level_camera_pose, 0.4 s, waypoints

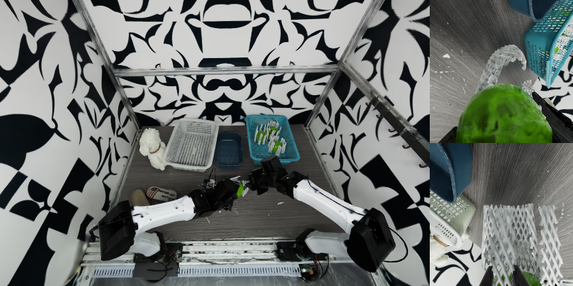R 141 765 388, -58 74 34, 26 56 -79, 18. L 82 755 341, 51 65 56, 30 -75 59, 68. Camera 907, 0 78 63, 100 0 0
R535691347442574534526556421018 L521689335551565556530425559068

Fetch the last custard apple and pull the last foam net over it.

R536692347443576533526554420006 L521687337551563559528423558058
